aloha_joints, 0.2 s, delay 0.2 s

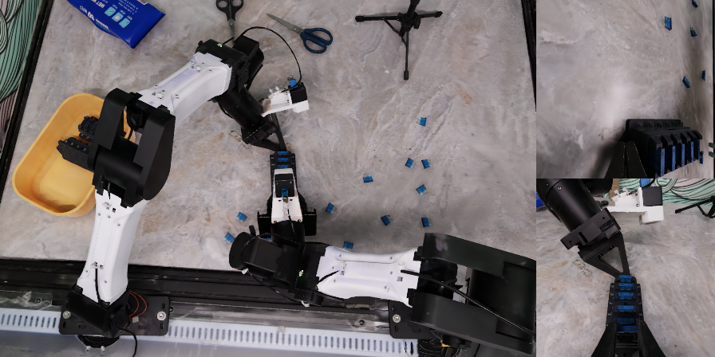R joints 75 102 43 3 61 51, 230 -12 69, 92 4 -39, 5 -100 3, 17. L joints -27 140 107 -65 46 46, 333 -3 19, -40 -60 -69, -80 -13 58, 0. Camera -2 -5 845, 31 3 -95, 1 -100 -3
[-0.471, 2.436, 1.866, -1.133, 0.801, 0.805, 0.00, 1.307, 1.775, 0.751, 0.048, 1.066, 0.883, 0.19]

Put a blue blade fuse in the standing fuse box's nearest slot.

[-0.465, 2.461, 1.858, -1.123, 0.732, 0.812, 0.00, 1.310, 1.814, 0.754, 0.040, 1.052, 0.886, 0.03]
